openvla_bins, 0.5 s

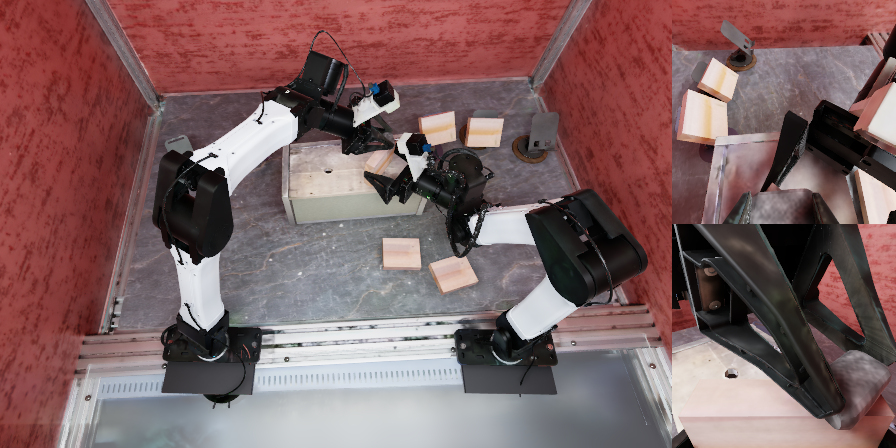R 97 -133 813, -81 -48 34, 58 -73 36, 86. L 103 -177 780, 88 19 44, 3 90 -43, 36. Camera 845, -1 -46 -89

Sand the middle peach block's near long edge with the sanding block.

128 128 127 131 127 127 122 105 163 117 125 127 130 83
